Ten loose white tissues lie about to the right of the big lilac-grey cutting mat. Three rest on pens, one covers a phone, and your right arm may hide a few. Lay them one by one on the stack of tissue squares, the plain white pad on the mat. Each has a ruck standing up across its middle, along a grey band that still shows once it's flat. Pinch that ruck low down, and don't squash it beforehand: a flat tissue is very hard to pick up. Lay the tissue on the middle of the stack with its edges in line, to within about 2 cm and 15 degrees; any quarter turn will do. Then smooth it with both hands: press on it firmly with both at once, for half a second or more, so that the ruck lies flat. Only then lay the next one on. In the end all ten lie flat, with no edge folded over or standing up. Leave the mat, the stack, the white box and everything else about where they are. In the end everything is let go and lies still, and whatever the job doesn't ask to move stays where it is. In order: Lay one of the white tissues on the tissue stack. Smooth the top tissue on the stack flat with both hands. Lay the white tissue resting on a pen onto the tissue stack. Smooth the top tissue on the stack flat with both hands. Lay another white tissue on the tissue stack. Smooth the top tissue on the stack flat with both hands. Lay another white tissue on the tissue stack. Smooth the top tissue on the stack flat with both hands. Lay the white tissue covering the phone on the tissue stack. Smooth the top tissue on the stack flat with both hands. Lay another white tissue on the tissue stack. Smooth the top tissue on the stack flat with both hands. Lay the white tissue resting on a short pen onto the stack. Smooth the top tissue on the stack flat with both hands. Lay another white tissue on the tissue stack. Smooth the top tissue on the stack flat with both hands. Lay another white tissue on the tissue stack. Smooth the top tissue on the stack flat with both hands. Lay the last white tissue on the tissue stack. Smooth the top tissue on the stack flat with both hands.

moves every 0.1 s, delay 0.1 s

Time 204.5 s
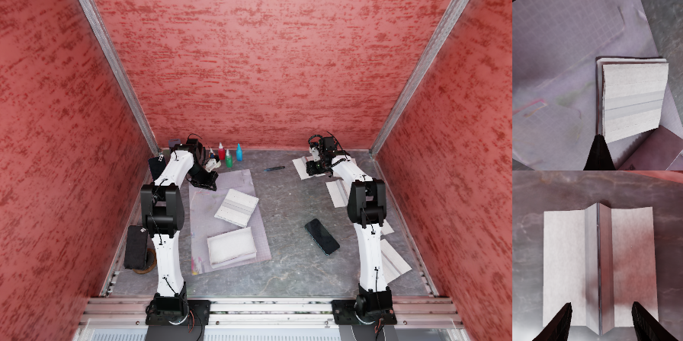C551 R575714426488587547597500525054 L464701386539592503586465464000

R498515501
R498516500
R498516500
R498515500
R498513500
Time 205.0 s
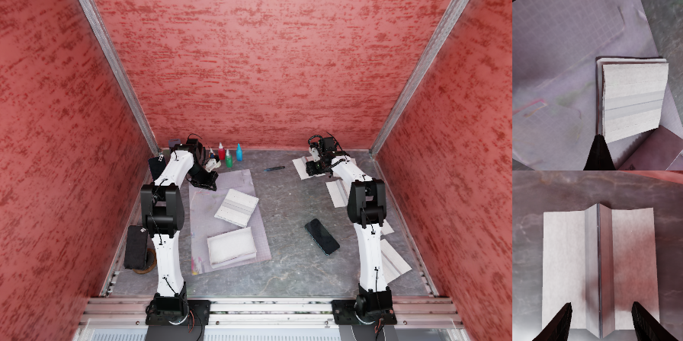C551 R575715427488587548597499526054 L464701386539592503586465464000

R499512499
R500508499
R501503500
hold
hold
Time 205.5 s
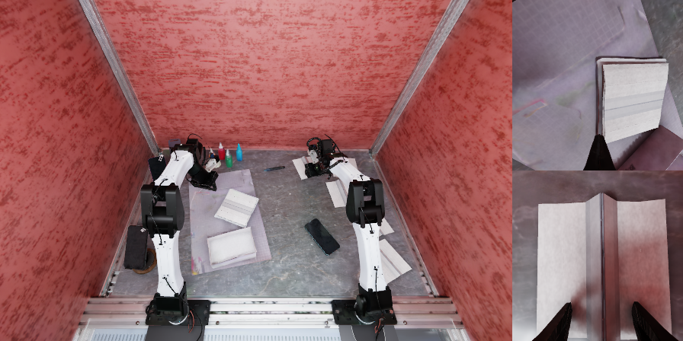C551 R574718426488588547597500526054 L464701386539592503586465464000

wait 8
R500499500500500500460
R500499500500500500460
R500499500500500500464
R500502497499500500485
R500503496
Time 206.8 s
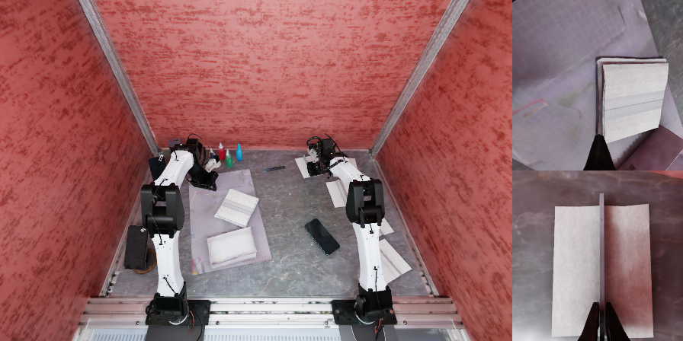C551 R574717427488587548597499526003 L464701386539592503586465464000

R500503496
R501503496
R501503497
R501486496
R500470495
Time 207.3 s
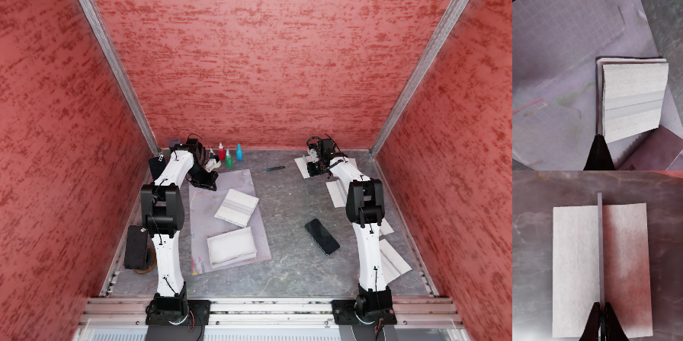C551 R574717427488587548597499526002 L464701386539592503586465464000

R500452492498498500498
R501435490499496500498
R500418486502491501498
R499430488503491502498
R501424483503488502498
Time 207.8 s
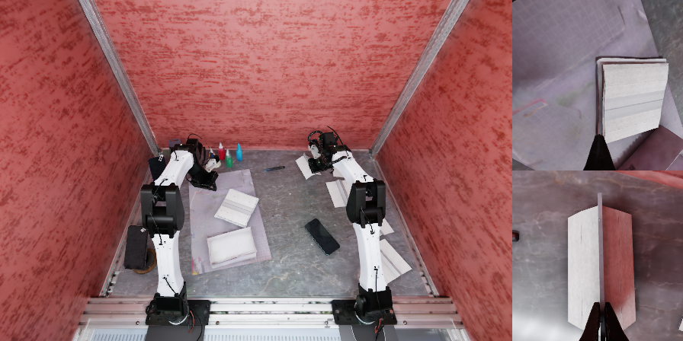C551 R574707424487589543595499531002 L464701386539592503586465464000

R491427476504484502498
R479428466503480502498
R467439462503481503498
R460454464503483503498
R454471465502484503498
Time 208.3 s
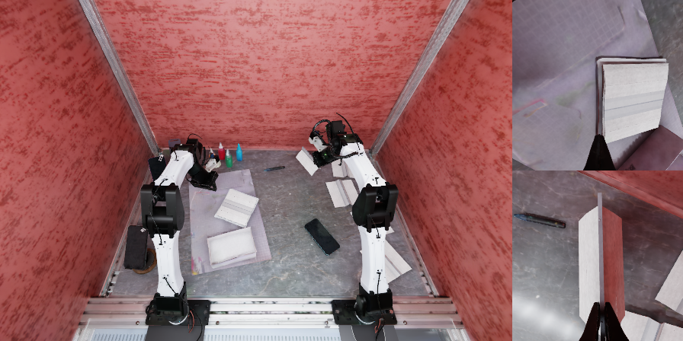C551 R570688416479589541588499547003 L464701386539592503586465464000

R454482467501485502498
R457483471502486503498
R459478475504487503498
R471473486506491504498
R470472487507491504498
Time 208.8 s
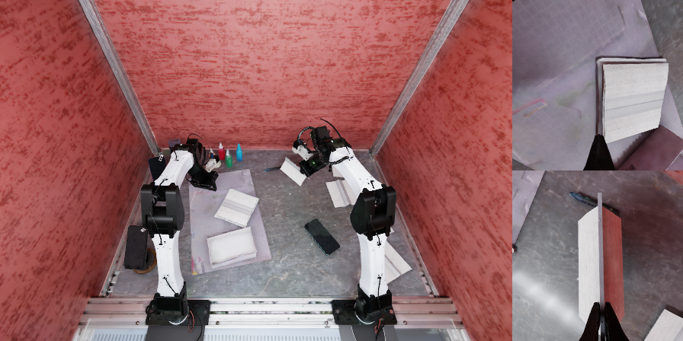C551 R554689402473591531578502562003 L464701386539592503586465464000

R467474485507491504498
R462476479506489504498
R468476485506491504498
R467475485506491505498
R467475484506491505498
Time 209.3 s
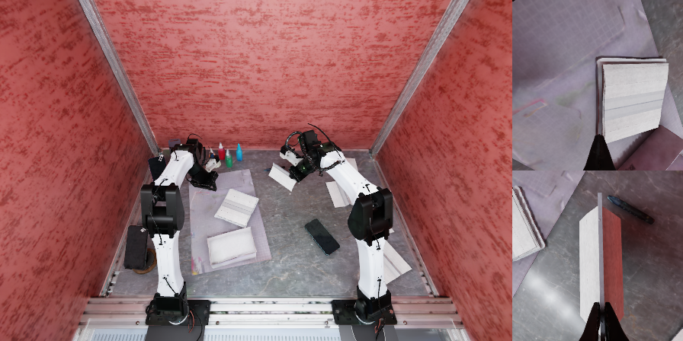C551 R542688395469591528571502571003 L464701386539592503586465464000

R463476479505490505498
R470476484505492505498
R467476483505491505498
R466476482505491505498
R462477478505489505498
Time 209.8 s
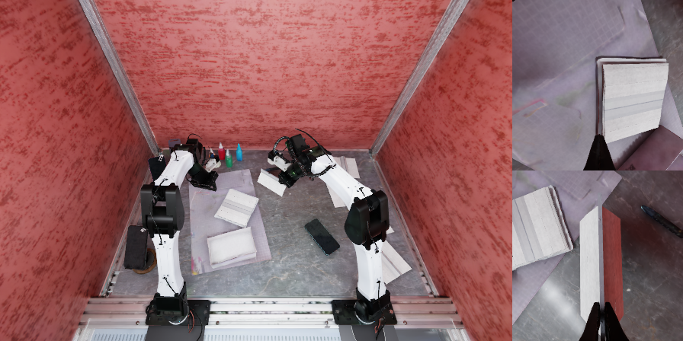C551 R530688388465591525563503578003 L464701386539592503586465464000

R470477483505491505498
R468476482505491505498
R467476482505491506498
R462476479504490506498
R469476484504492506498
